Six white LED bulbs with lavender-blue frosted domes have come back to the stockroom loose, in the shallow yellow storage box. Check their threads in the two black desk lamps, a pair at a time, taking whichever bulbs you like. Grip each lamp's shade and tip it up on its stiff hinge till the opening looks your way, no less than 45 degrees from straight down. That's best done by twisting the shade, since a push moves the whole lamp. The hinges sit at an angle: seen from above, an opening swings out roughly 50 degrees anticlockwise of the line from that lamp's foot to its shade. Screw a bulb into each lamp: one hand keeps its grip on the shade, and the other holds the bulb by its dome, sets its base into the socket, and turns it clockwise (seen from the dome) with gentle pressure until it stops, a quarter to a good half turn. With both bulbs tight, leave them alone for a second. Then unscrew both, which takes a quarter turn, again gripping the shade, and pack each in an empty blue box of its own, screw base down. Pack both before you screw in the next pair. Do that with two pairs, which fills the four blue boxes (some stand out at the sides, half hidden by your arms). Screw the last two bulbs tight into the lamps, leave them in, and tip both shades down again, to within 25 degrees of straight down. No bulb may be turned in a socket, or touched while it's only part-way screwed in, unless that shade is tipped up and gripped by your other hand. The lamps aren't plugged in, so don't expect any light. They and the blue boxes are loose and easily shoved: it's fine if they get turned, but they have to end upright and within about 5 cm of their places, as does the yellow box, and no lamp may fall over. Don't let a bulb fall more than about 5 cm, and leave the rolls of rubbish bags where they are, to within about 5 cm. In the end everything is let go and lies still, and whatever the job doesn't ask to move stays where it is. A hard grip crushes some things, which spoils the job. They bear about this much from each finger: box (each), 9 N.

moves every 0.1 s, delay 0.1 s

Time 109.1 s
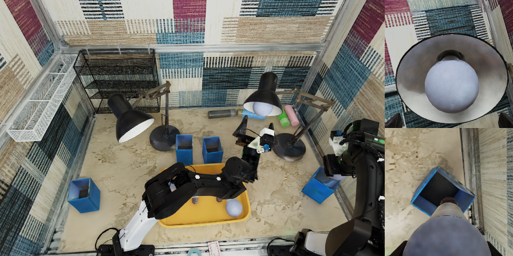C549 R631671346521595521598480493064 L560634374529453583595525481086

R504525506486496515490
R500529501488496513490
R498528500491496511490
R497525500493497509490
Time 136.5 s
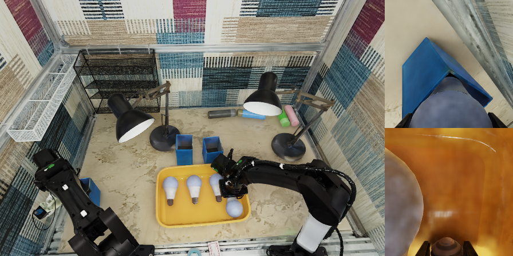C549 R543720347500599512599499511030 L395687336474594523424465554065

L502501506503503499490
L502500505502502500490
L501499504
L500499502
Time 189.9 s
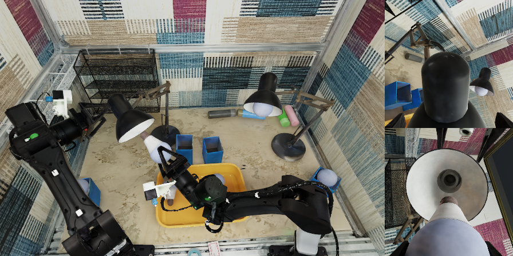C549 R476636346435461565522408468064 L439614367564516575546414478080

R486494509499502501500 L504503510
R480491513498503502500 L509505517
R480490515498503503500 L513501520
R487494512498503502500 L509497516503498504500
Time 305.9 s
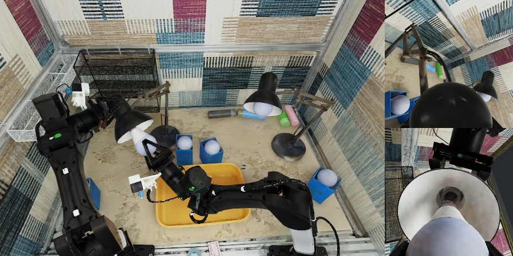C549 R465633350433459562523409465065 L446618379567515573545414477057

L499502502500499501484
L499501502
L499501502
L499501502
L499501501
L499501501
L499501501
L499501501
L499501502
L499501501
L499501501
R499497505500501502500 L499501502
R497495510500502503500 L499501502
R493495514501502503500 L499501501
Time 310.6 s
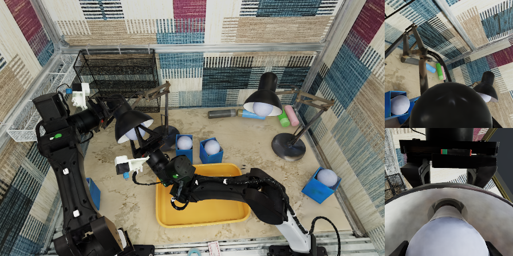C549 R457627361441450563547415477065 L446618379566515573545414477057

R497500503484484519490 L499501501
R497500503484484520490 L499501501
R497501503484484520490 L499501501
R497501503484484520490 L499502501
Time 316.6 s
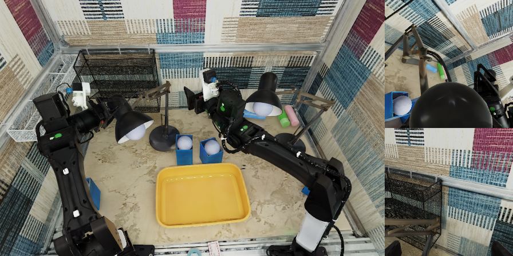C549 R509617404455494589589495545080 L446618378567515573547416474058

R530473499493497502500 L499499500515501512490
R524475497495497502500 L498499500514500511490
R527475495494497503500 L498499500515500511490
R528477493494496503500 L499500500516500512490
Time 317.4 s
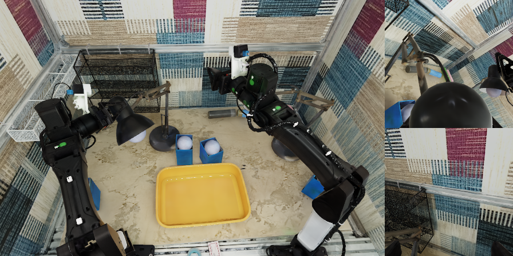C549 R528603408456500590590505544080 L447618377566510574555426461058

R535484488490497504500 L499501499519499513490
R529487488492497503500 L498500500516499511490
R531491486491498505500 L498500500516499511490
R532496484489498505500 L498500501517499511490
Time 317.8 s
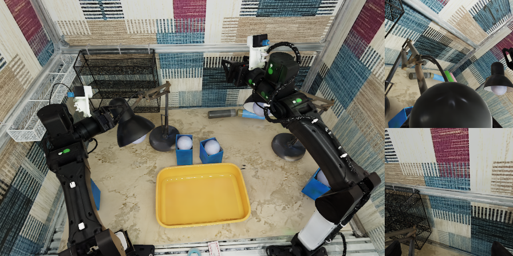C549 R540598408457504590590512542080 L448619376565506575559433454058

R536498484486499506500 L498501500518499512490
R530497485489499505500 L498500501516499511490
R529498480489499506500 L498501501516499511490
R530503477487499507500 L498501501517499511490
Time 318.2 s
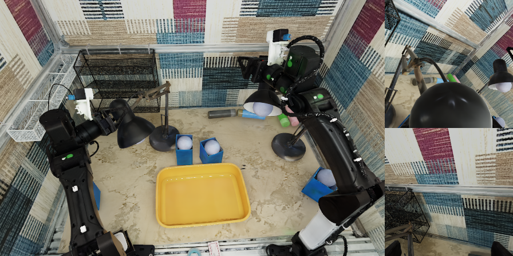C549 R552597406459511591590522538080 L448619375565502576562442448058

R535503476485500508500 L498501500519499512490
R528501479488500507500 L498500501516499511490
R525507477486500508500 L498501501517499512490
R525516476483500509500 L499502501519499513490
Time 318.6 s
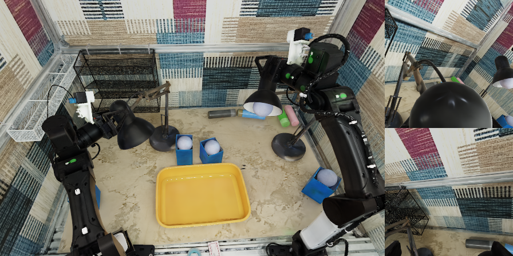C549 R563597402462519590589532531080 L449620374565498576565451442058

R522518478484500508500 L499502500519499513490
R521521481482501509500 L499502500520499513490
R514522482483500509500 L498502501520498513490
R510522483484499509500 L498502500520498513490
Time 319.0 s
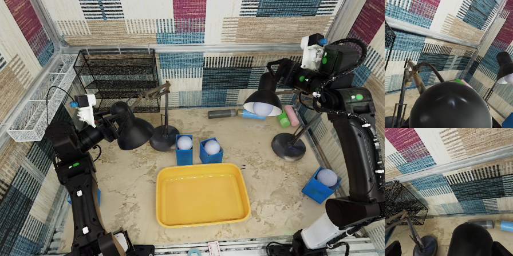C549 R572603398463530588587544521080 L449621373566493575568464437058

R508522487485500508500 L499503500520499513490
R505520488487499508500 L499503500519499512490
R502517490489499507500 L499502500518499511490
R501515492491499506500 L499502501516499510490
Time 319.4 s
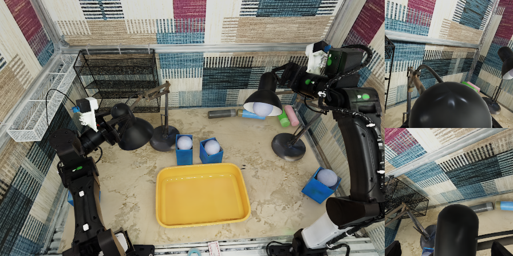C549 R575609396463538585584553513080 L450622373566487574571478433058

R500514494491499504500 L498502501515498510490
R500515495492499504500 L498502500515498510490
R499514497493499503500 L498502500514498509490
R498511498495498502500 L498502500514498509490
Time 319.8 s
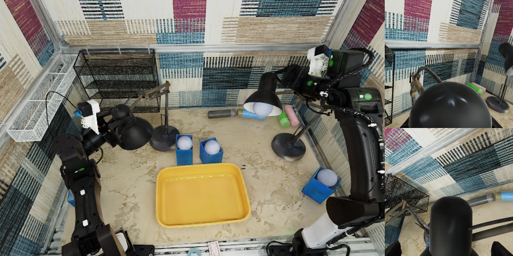C549 R576611395462541583582557509080 L450623372567484573572488431058

R497510499496498501500 L498502500514498509490
R498510499496498501500 L498502501511498507490
R498509500497498501500 L498502501509498506490
R498509500497498501500 L498502501507498505490
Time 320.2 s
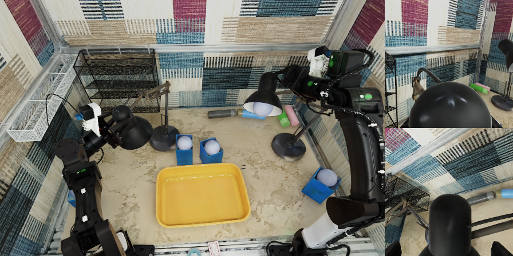C549 R576611395461542582581558509080 L450624372568482571572495431058

R498508500497498500500 L497502501506498504490
R498507500 L497502501505498504490
R499505500 L497502501504499504490
R500503501 L497502501504499503490
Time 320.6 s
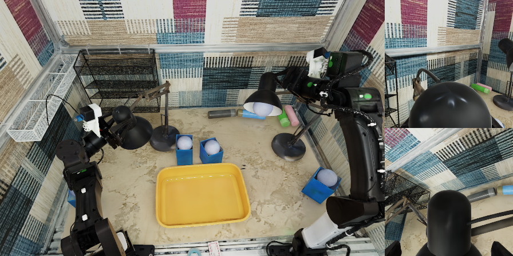C549 R576613394460544581581558508080 L450624372568481571572497431058

L497502501504499503490
L497502501504498503490
L497501501503498503490
L497501501503498503490
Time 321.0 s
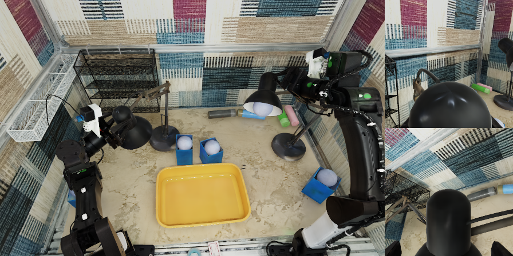C549 R576613394460544580581558508080 L450624372568481571572498431058

L497501501503498503490
L497501501503498503490
L497502501503498503490
R494506511 L498501501500499500490
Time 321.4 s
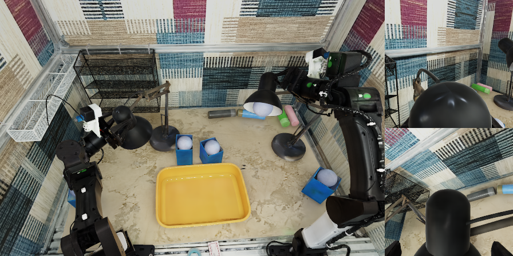C549 R576613394460544580581558509080 L450624372568481571572498431058

R489512522 L498501501498500498490
R486516530500502501500 L499501501497501496490
R484514533 L499500501495501495490
R487506528503503501500 L499500501496501495524
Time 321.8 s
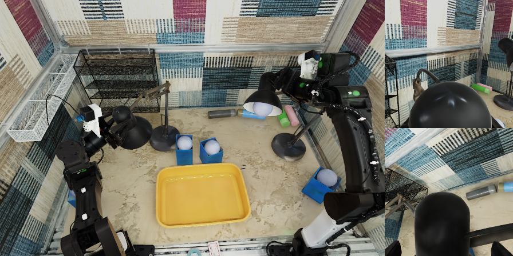C549 R572621401459548577581558507080 L450624372568481571572498431058

R491498524505503501500 L499501500496501495524
R495494516505503501500 L499501500495501495518
R497493510504503501500 L501503498494503496500
R498493505503503501500 L497506491494504497500
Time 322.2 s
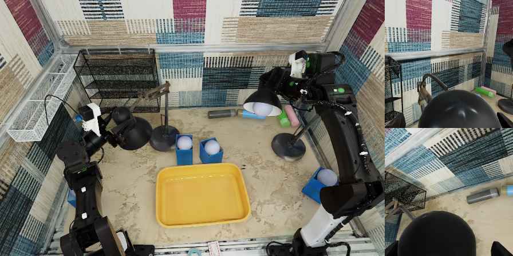C549 R570623406459547579581558508080 L449623373565478573574498433080

R498493503503502501500 L493507486494505498500
R498493503503502501500 L489509480495505499500
R498493503503502501500 L488508478496505499500
R498494502502502501460 L492508478496506500500
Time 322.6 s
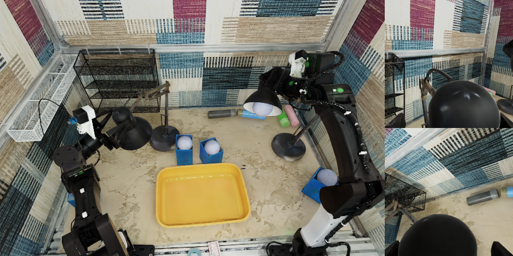C549 R570622407460546579581558508080 L444625370564478574575495434080

R499495502502501501460 L495507479496506500500
R501497501501501501479 L496506479496504501500
R503498500500501500482 L497507480495502502500
R503498500500501500482 L497507482494501502500
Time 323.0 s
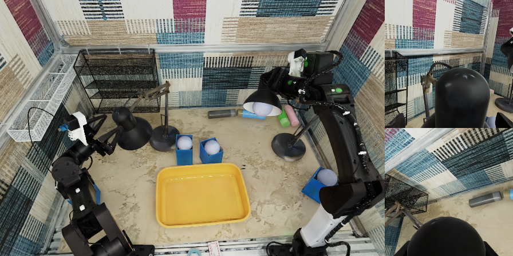C549 R569621407460544580581559508059 L440625365564478574575495434080

R502498500500501500482 L498508485493501501500
R502498500 L499507487493501501500
R502498500 L500508489493501501500
R502498500 L499507490493501501500
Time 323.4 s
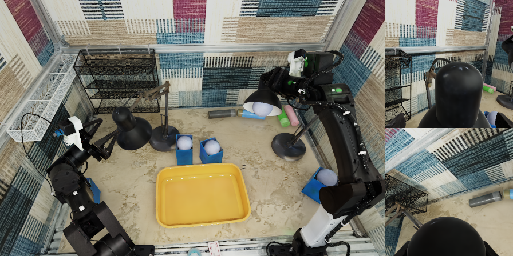C549 R569621407460544580581559508059 L439626362563480575576496436080

L498508490493500500500
L498508491493500500500
L500507493494501500500
L501506495494502500500
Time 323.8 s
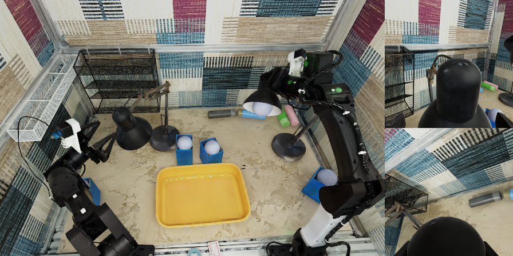C549 R569621407460545580581559508059 L438626361561482577578495438080

L502506496495502499500
L501506496495502499500
L502506496495502500500
L502505496496502500500
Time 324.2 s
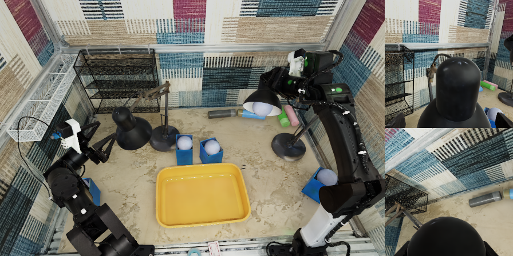C549 R569621407460545580581559508059 L438627360561483577578494437080

L502504497496502500500
L501503498497502499500
L500502499
hold
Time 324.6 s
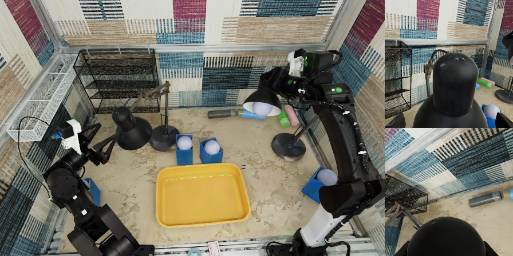C549 R569621407460545580581559508059 L438627360562485577577492436080

hold
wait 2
R500497499502499497490
R500495499504497493490
R500493499507496489490
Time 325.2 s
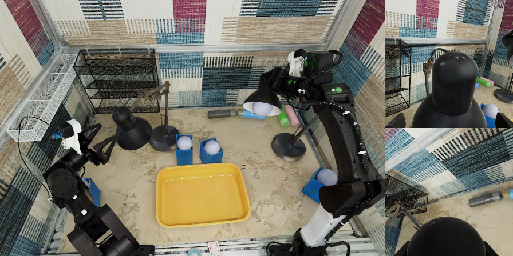C549 R569621407460545580581559508059 L438628360562486577577491436080

R501492499510494485490
R501490498515493480490
R501488497520492474490
R500488496523491471490
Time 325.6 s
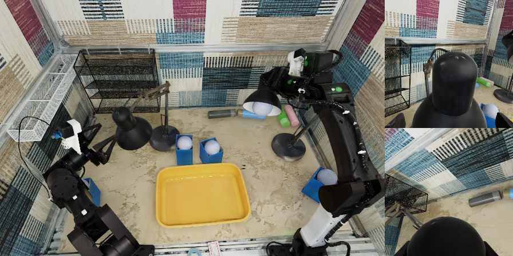C549 R568621407460545580581558509059 L438628360562486577577491436080

R501487497524491469490
R503485499525492469490
R504483500526493469490
R504484500529495468490
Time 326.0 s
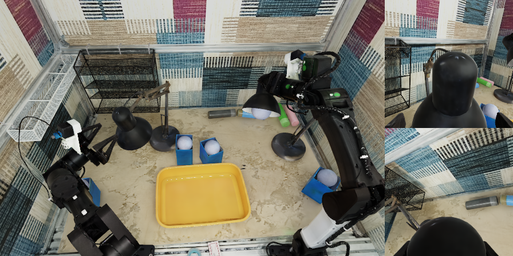C549 R567622405460542581586548518059 L438628360562486577577491436080

R503484500531496468490
R503484500533497469490
R503484501532498470490
R503484501532498470490
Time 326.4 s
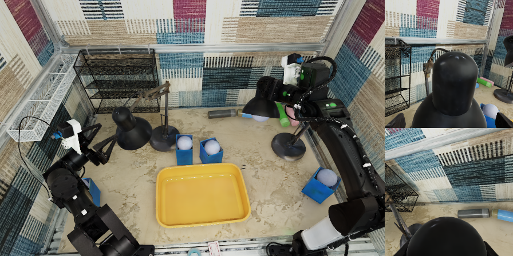C549 R567622404463533587591532526059 L438628360562486577577491436080

R503484501532499470490
R502484501532499470490
R502484500533499471490
R502485500532500471490
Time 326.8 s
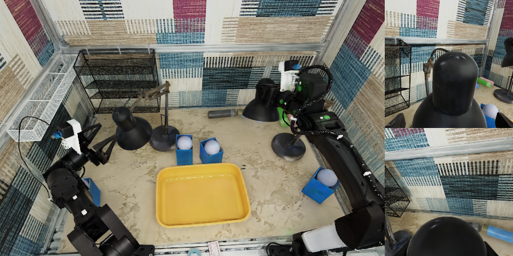C549 R567623403467522592594517530059 L438628360562486577577491436080

R501485499532500471490
R501485499532500471490
R501485499532500470490
R500485498533500470490
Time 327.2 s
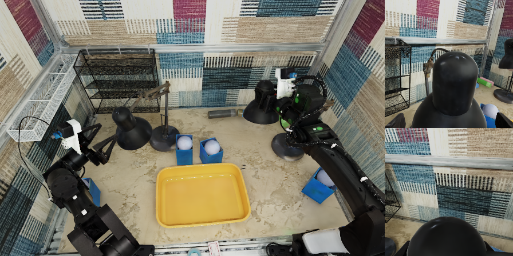C549 R566624403468509594595502532059 L438628360562486577577491436080

R499485497533500470490
R499485496532500471490
R499485496531501471490
R500484496528501473490
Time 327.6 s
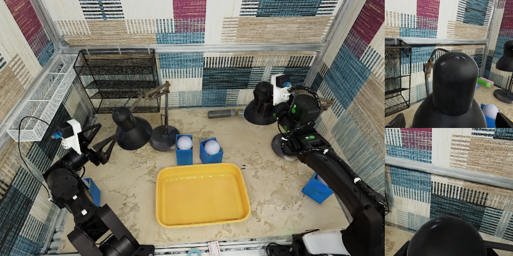C549 R565625403469497595594487530059 L438628360562485577577491436080

R500484495526501475490
R500483495522501477490
R500482495520501479490
R500485496517500483490
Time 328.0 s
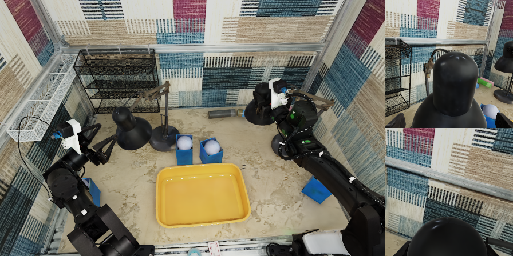C549 R565625403469492595594479529059 L438628360562485577577491437080

R500488496516500486490
R500489496516499487490
R500492496514499490490
R500495496512499492490
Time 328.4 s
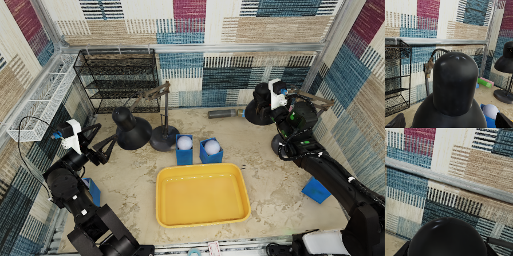C549 R565625403469490594593478528059 L438628360562485577577491437080

R500496496511499493490
R500496496510499492490
R500496496510499492490
R500497496509499492490
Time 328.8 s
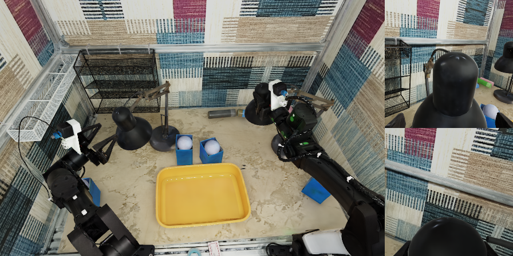C549 R565625403469487594593478528059 L438628360562485577577491437080

R500497496509499492490
R500497496508499492490
R500496497508500492490
R500496498506500492490
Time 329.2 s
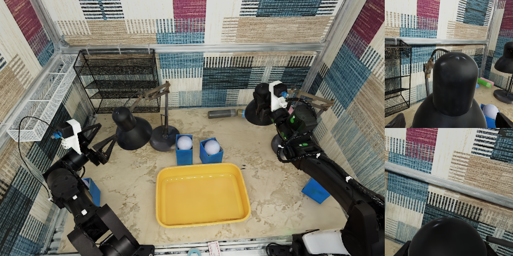C549 R565625402468484593593477528059 L438628360562485577577491437080

R500497498505501492490
R500497499504501493490
R500497499504501493490
R500496499503501494490
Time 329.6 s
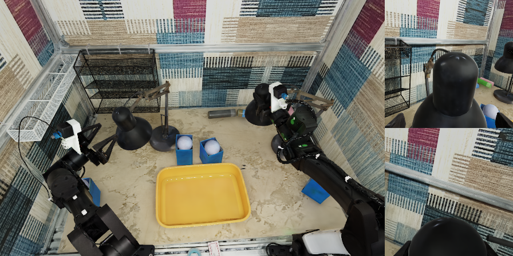C549 R565625402467483593593475528059 L438628360562485577577491437080

R500496499503501494490
R500496500503501496490
R501496500501500501490
R500496500499499506490
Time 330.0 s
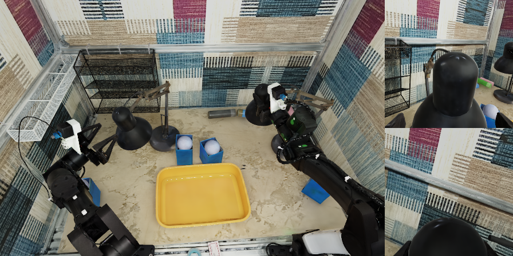C549 R565625402467483593592471527059 L438628360562485577577491437080

R500497500497498510490
R500497500496497514490
R500497500495497516490
R500498500495497517490
R500498500495497517522
R500498500495497517522
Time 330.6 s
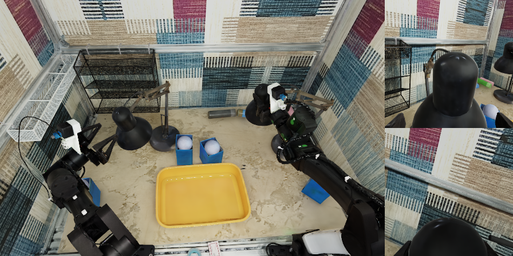C549 R565625402467483593592471527063 L438628360562485577577491437080

R500499500494497517517
R496507500490495517500
R499510488489495516500
R504510477489495516500
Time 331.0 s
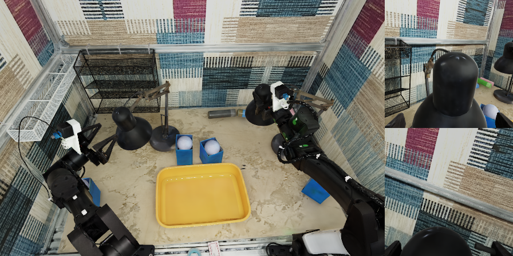C549 R567622401468479592593472525079 L438628360562485577577491437080

R505510477490496515500
R504515478490496513500
R503523484488496512500
R503530487486496512500
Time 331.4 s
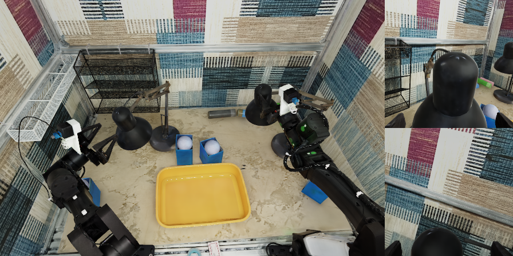C549 R569618392469475592593474525079 L438628360562485577577491437080

R503527488487496512500
R502523491488496512500
R501523493488495512500
R501524495488495511500
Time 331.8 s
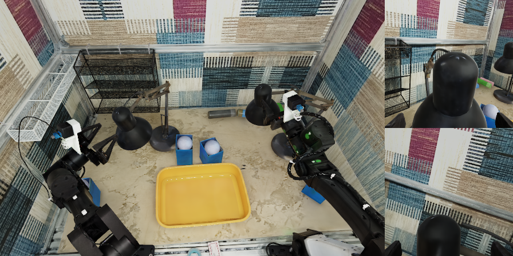C549 R571619387469475592593474524079 L438628360562485577577491437080

R500525496487495511500
R499525496487495511500
R499525495488495512500
R498525498488495512500
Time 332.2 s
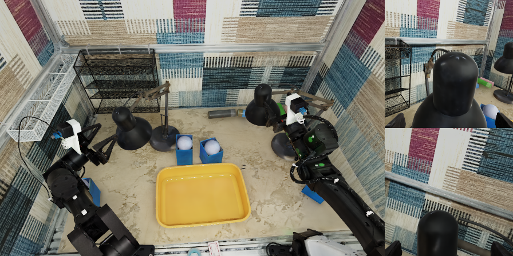C549 R572619384469476592593474524079 L438628360562485577577491437080

R498524501488495512500
R497522503488495512500
R497522504488495512500
R497522504488495512500
R496522504488495511500
